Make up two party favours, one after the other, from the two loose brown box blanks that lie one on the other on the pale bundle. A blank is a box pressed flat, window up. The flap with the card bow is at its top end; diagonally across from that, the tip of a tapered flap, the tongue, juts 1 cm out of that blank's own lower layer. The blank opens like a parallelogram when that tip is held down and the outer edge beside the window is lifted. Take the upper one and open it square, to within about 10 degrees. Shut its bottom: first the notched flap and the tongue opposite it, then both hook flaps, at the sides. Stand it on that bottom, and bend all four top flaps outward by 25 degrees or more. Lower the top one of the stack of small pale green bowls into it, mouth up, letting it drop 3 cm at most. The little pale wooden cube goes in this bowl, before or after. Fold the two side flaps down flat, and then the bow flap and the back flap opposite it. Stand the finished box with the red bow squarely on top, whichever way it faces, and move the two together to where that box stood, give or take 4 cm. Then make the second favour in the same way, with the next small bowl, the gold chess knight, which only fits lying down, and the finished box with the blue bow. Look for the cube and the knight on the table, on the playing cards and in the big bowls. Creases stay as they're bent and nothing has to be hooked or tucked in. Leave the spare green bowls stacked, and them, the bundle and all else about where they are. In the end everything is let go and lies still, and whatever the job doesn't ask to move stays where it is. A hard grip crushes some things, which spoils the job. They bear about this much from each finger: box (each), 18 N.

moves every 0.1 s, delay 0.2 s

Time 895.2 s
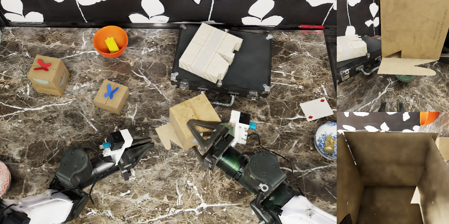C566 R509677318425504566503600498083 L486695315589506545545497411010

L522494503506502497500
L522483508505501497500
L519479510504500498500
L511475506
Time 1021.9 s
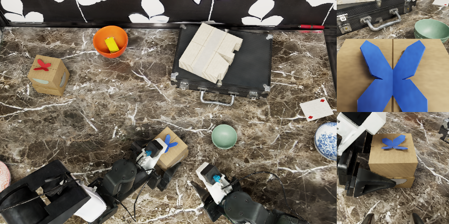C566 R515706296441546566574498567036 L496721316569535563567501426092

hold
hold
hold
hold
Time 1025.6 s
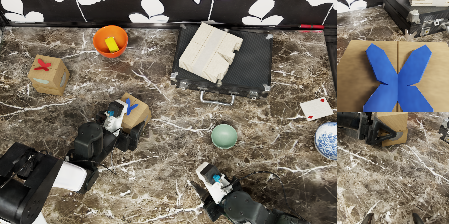C566 R515706296441546566574498567036 L469720344550537578585499447083

L472492532503491501500
L478492525503493502500
L481492522503494502500
L482493521503494502500
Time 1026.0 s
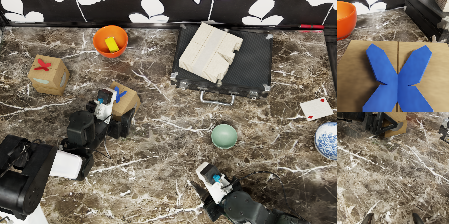C566 R515706296441546566574498567036 L461720353543537582589499454083

L483492521503494501500
L483492519503494501500
L485492517502495501500
L487492515502495501500
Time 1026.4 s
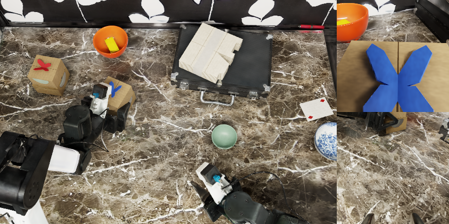C566 R515706296441546566574498567036 L457721357540537584590499457083

L489493513502496502500
L492495510502496502500
L493498509503497502500
L493500509503496501500
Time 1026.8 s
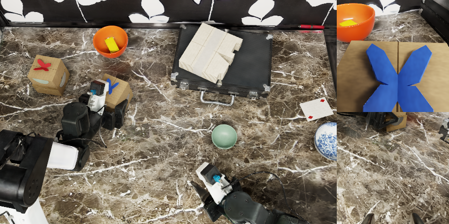C566 R515706296441546566574498567036 L456721359539537584591499459083

L493502509502496501500
L492502508501496501500
L492502507500496501500
L492502506500496501500
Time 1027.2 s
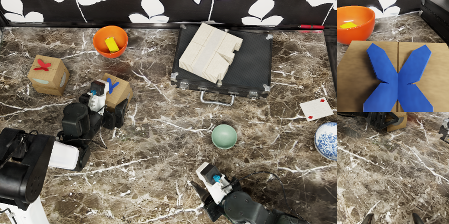C566 R515705296441546566574498567036 L456721360539535585591500458083

L492502506500496501500
L492502506499496501500
L492502506499496501500
L493501505499497501500
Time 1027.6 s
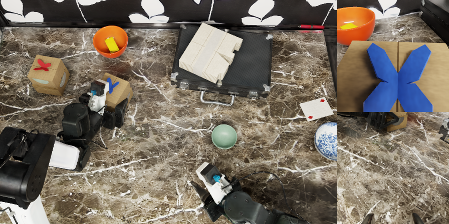C566 R515705296441546566574498567036 L456721360539534585591500458083

L494502504499497501500
L494502502499497501500
L495502501
L495502501
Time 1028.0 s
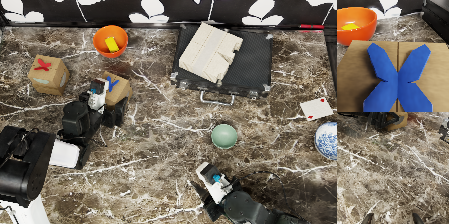C566 R515705296441546566574498567036 L455721361539534586591500459083

L496501500
L496502500499498501510
L496502500499498501510
L498500500500499501506
hold
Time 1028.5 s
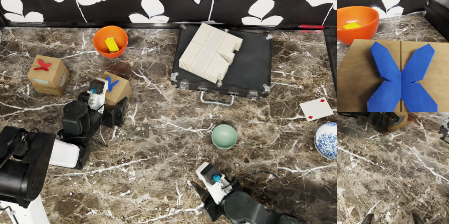C566 R515705296441546566574498567036 L455721362537535586592500461089

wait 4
L497496490
L494494480
L490487468
L489478462500502500500
L493472469502503500500
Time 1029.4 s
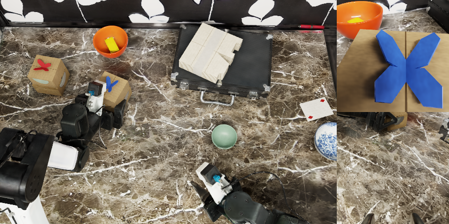C566 R515705296441546566574498567036 L452722358535538586593500463092

L498466475501504500500
L502466478498505500500
L504466479495506500500
L504468481493506501500
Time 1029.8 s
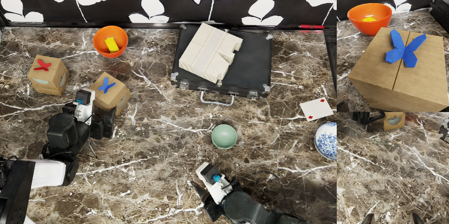C566 R515705296441546566574498567036 L447714350531538587594502466092

L505472483491506501500
L507470485491506501500
L507467483490506501500
L506465482490506501500
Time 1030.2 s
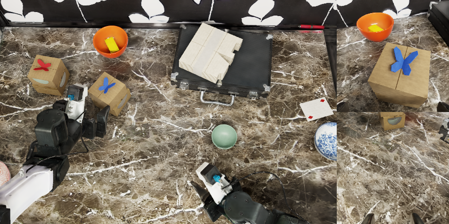C566 R515705296441546566574498567036 L445703346530543585594502466092

L507477486492506500500
L507490488495505499500
L508502491496505499500
L509500493498505498500
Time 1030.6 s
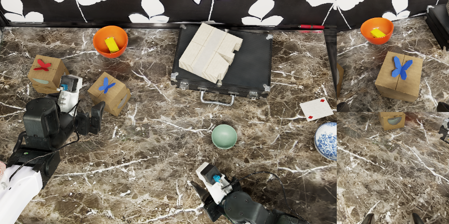C566 R515705296441546566574498567036 L444692344529549582594502466092

L509494497501505498500
L509491498503506498500
L509490499504505498500
L508490500504505498500
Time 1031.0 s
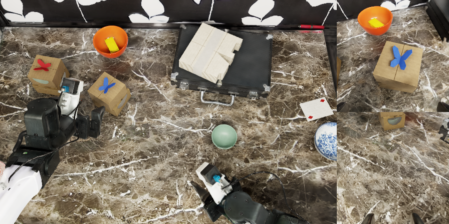C566 R515705296441546566574498567036 L444695342529554579594501465092

L506492500503503498500
L505495501502502499500
L503496502
L501497502
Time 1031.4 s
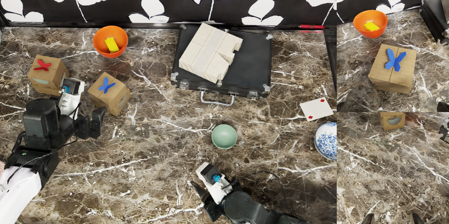C566 R515705296441546566574498567036 L445693341532552579592500462092

L500497502
L500498501
hold
hold
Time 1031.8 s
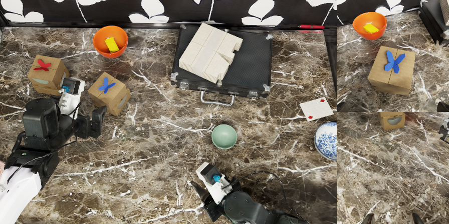C566 R515705296441546566574498567036 L446693341533551579592500461092

hold
R500500500500500500540
R500500500500500500540
R500500500500500500537
R500500500500500500518
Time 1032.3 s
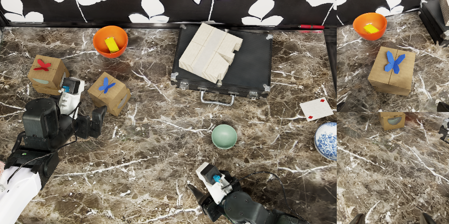C566 R515705296441546566574498567066 L446692342533551579592500461092

R500500500500500500509
hold
hold
hold
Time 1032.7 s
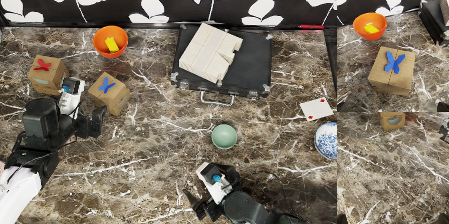C566 R515705296441546566574498567092 L446692342533551579592500461092

hold
hold
hold
hold
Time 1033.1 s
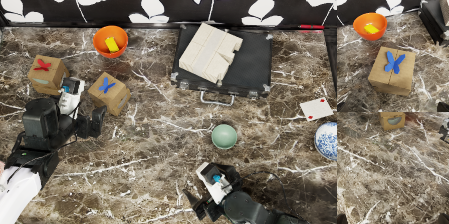C566 R515705296441546566574498567092 L446692342533551580592501462092

hold
hold
hold
hold
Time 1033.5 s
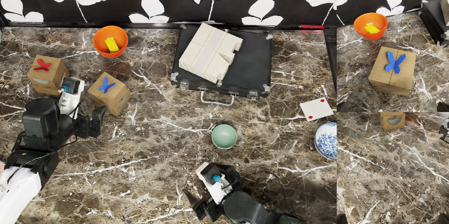C566 R515705296441546566574498567092 L445692342532551580592501462092

hold
hold
hold
hold
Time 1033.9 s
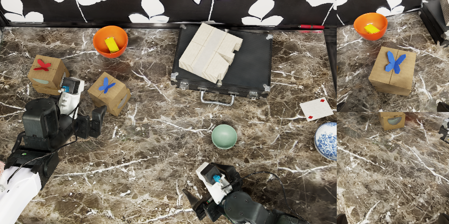C566 R515705296441546566574498567092 L445692342532551580592501462092

done
